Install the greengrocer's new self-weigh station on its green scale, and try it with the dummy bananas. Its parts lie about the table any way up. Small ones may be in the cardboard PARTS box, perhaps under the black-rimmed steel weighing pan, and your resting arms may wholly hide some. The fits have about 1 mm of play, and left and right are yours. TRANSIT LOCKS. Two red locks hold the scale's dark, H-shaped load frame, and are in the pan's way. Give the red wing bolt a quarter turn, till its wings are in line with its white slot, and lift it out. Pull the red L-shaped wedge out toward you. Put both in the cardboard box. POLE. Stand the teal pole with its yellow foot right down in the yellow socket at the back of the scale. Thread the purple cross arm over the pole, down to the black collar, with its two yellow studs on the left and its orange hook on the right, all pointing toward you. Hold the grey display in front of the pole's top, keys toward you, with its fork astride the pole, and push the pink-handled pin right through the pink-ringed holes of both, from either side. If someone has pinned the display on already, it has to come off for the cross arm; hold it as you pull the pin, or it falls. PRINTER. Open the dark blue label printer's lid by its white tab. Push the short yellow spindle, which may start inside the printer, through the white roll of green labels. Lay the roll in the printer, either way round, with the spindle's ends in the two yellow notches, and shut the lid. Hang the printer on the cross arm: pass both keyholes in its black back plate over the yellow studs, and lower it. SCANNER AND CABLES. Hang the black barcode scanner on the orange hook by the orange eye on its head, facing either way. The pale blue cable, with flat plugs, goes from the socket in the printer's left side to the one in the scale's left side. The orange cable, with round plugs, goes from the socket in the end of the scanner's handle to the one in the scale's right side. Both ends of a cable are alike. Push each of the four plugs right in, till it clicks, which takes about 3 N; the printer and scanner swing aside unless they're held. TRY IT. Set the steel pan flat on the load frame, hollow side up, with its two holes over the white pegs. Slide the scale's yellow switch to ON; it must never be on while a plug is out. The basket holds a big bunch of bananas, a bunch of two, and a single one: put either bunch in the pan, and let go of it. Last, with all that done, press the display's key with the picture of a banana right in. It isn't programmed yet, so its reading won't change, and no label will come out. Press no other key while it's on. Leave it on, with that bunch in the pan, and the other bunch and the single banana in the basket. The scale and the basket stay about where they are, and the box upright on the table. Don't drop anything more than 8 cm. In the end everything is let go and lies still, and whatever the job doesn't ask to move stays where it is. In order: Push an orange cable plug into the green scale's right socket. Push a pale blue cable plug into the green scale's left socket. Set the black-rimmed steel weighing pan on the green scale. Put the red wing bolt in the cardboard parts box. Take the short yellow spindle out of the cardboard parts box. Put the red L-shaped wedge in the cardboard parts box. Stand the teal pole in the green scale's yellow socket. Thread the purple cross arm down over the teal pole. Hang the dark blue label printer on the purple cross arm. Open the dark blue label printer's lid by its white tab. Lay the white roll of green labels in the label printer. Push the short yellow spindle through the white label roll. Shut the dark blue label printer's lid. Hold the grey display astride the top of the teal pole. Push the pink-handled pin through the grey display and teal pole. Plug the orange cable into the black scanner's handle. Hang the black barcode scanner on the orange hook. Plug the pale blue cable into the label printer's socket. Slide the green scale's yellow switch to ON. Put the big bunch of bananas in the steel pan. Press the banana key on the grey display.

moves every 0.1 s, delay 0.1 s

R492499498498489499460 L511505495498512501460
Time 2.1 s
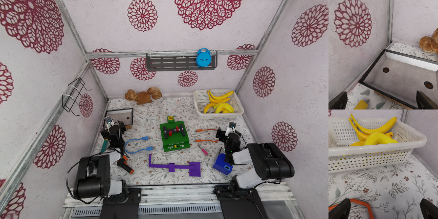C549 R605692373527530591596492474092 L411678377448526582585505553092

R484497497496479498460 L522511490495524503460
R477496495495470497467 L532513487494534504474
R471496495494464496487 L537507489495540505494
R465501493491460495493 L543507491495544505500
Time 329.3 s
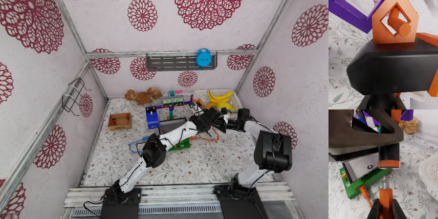C549 R572676376414533538545516588015 L558665390517550585574437522028

L495497499
L497498500
L498498501
L498498501
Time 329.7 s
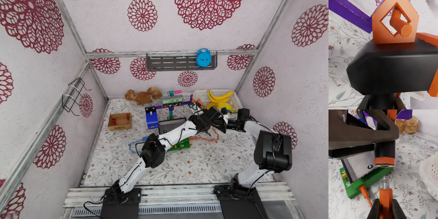C549 R572676376414533538544516588015 L557664389517551584575438523028

L498498501
L499498501
L499498502
L499498502
L500498502
L500498502
L500498501
L500498501
R496498501499501500490 L500498501
R493495502499502499490 L500498501
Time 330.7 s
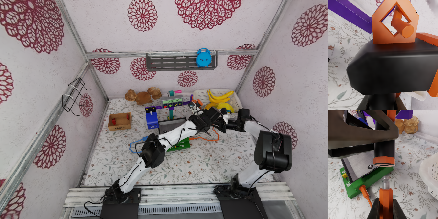C549 R572676376414534537544516588015 L557664389516551584575438523028

R493496503
R497498502
R501503502498502500490
R502505501497502500490
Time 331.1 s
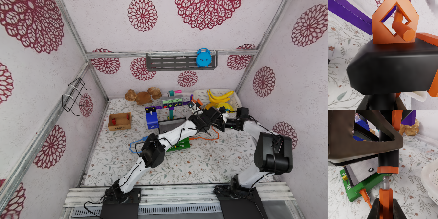C549 R570673376414534538544514588015 L557664390516551584575438524028

R502505500498502501490
R502505500498502501490
R502505500
R502502501
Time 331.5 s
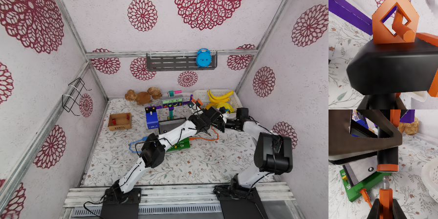C549 R570674376414534538545516588015 L557664390516551584575438524028

hold
hold
hold
hold
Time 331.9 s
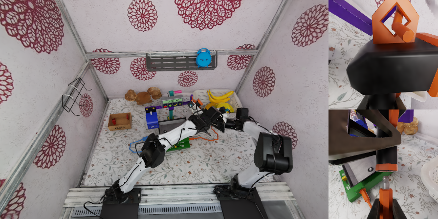C549 R570674376414534538546516588015 L557664390516551585575438524028

hold
R499501501
R498500503
R498500503
R499500503
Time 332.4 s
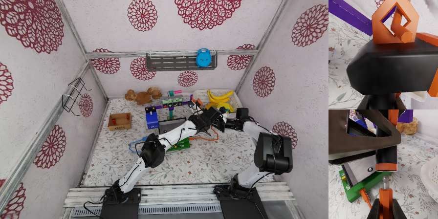C549 R570674376414534539546516587015 L557664390516551585575438523028

R499500502
R499500502
hold
hold
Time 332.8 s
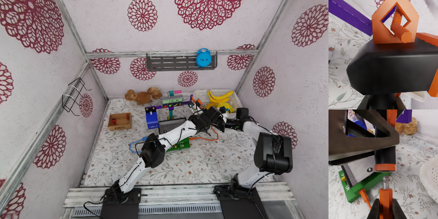C549 R570674377414534539546516587015 L557664390516551585575438523028

hold
hold
hold
hold
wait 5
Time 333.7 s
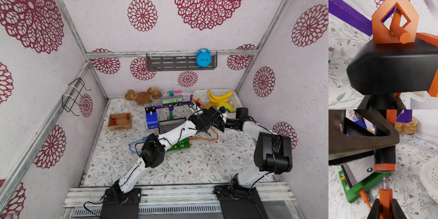C549 R570674377414534539546516587015 L557664390516551585574437523028

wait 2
R499499500
R499497501500499499490
R498496502
R498496502
R497499500
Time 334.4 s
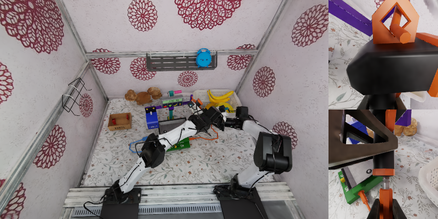C549 R570673378414534539546516588015 L557664390516551585574437523028

R497498500
R497498501
R497498502
R498498501
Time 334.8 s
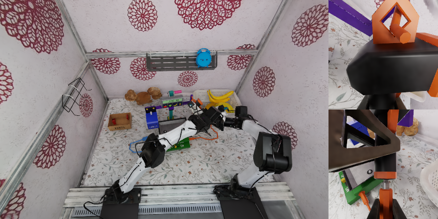C549 R568673378414535538545516588015 L557664390516550585574437523028

hold
hold
hold
R498497502
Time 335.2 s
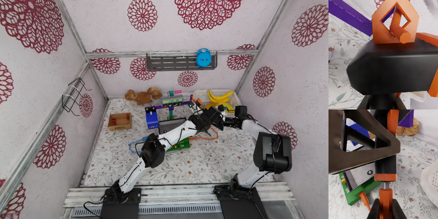C549 R568672378414535538545516588015 L557664390516550585574437523028

R496495504501500500490
R495493504502499500490 L501502499
R495492504503499500490 L502503498499501500490
R496492504503499500490 L503503498
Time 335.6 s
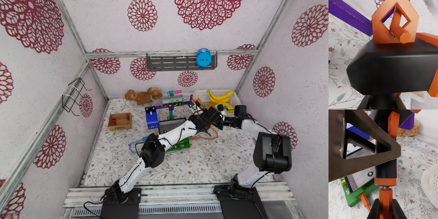C549 R567671379414535537545516588015 L557664390516551585575438523028

R495491504504499500490 L502503499
R495490504504499501490 L502503499
R495490504504499501490 L501503500
R496490504505499500490 L501503500
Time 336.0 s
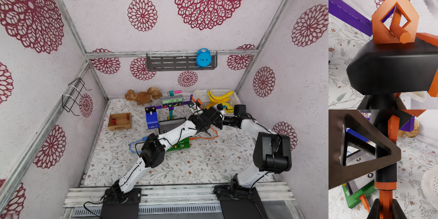C549 R566671379414534537545517588015 L557664390516551585575438523028

R496491504505499500490 L502503499
R496491504506498500490 L502503499
R496491504506498500490 L502503499
R496491504506498500490 L502503499
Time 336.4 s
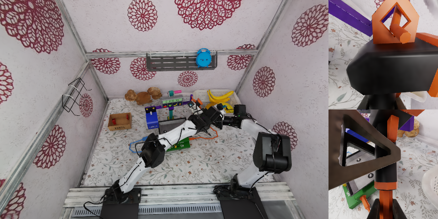C549 R566671379414534537545518588015 L556664390516551585575438523028

R496491503506498500490 L502504499
R497491503505498500490 L502503499
R497492503505499500490 L502504499
R497492502504499500490 L502504499
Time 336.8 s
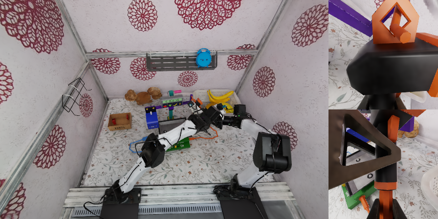C549 R566671380414534538545517588016 L556663391516551585575438523028

R497492502504498500490 L502504498
R497492501504498500490 L502504498
R497492501504498500490 L502504498
R497492501504498500490 L501504498
R497492501504498500490 L501504498
R497492501504498501490 L501503498
R497492501504498500490 L501504498
R497492501504498500490 L501503498
R498495501503499500525 L501502499
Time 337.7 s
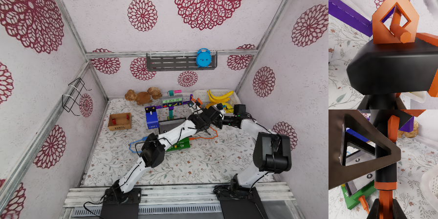C549 R566671380414535538545516588016 L556663391516551585575438523028

R499497501501500501525 L500500501
R501498500500500501520
R507505495495502501500 L495498506
R513506491493502501500 L493498508502499502490
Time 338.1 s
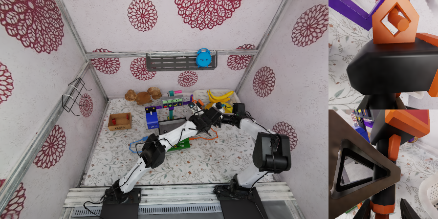C549 R564668381414533538544511589039 L558664389518551584573436523028

R517505489493502501500 L493497508502499502490
R525502485493502501500 L493498508502499503490
R531501481493502501500 L492499508502499503490
R536499478493502501500 L491502508504498507490
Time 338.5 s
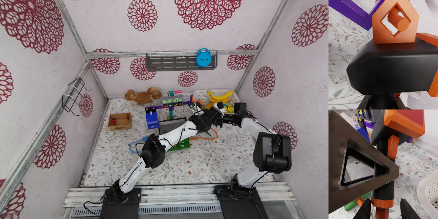C549 R569667381414533539545510589039 L559664389518551584573436524028

R535499474492501502500 L492505506506498511490
R522503474491499503500 L490509507510497516490
R510508476490499504500 L487514510514496520490
R502513480489499505500 L485515511516495522490
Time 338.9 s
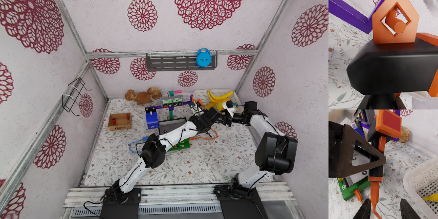C549 R578663379416534542546507588039 L557666390513548587579442520028

R501514483489500505500 L485511512517496522490
R501513485489500505500 L484507512515496520490
R502513486490500505500 L484505512514497519490
R500512487490500504500 L484502511513497518490
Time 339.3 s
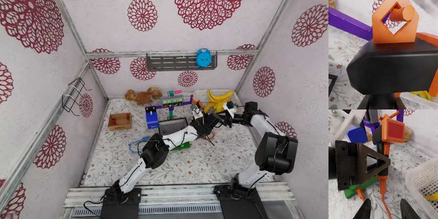C549 R578663378415534540545508589039 L554670393503536593588455514028

R501510489491501503500 L484501510512497517490
R500507491493501503500 L484499510511497516490
R500504494496501502500 L484497509510497515490
R500501497 L485496509509497514490
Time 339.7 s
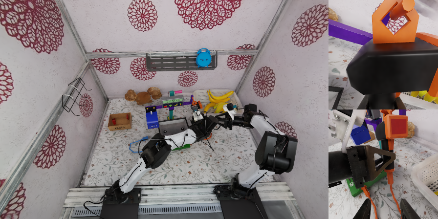C549 R578666375414534538545516588039 L551671394498526597594467511028

L486496509509497514490
R500498501 L486495509509497513490
R500497501 L486496509509498513490
R500498501 L487497509509498513490
